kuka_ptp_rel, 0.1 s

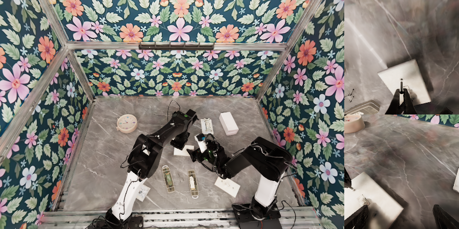R joints 34 107 26 53 5 4, 341 -85 37, 76 43 -48, 48 -87 -1, 91. L joints -43 133 114 -71 2 -97, 336 5 61, -1 0 -100, 82 -57 -1, 5. Camera -108 106 923, 61 -8 -79, -11 -99 2

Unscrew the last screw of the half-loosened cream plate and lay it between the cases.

R: PTP_REL {A1 0.01, A2 0.00, A3 0.02, A4 0.68, A5 -0.02, A6 0.05}
R: GRIP(91.6)
L: PTP_REL {A1 -0.02, A2 -0.06, A3 -0.20, A4 0.10, A5 0.00, A6 -0.03}
L: GRIP(0.0)
